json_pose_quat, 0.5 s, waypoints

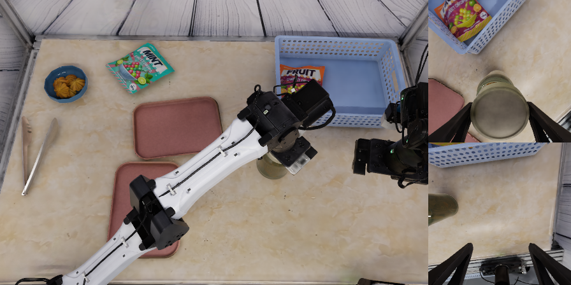R 268 -337 170, 16 -3 -99, -18 -98 0, 86. L 329 -148 146, 24 -26 -94, -75 -66 -1, 79. Camera 6 12 856, 42 -1 -91, 0 -100 1
{"right": {"position": [0.268, -0.337, 0.170], "rotation": [0.009, 0.993, -0.088, 0.081], "gripper": 0.086}, "left": {"position": [0.329, -0.148, 0.146], "rotation": [0.071, 0.897, -0.404, 0.165], "gripper": 0.079}}

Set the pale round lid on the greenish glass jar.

{"right": {"position": [0.267, -0.337, 0.170]}, "left": {"position": [0.332, -0.148, 0.120], "rotation": [0.064, 0.900, -0.403, 0.153], "gripper": 0.075}}
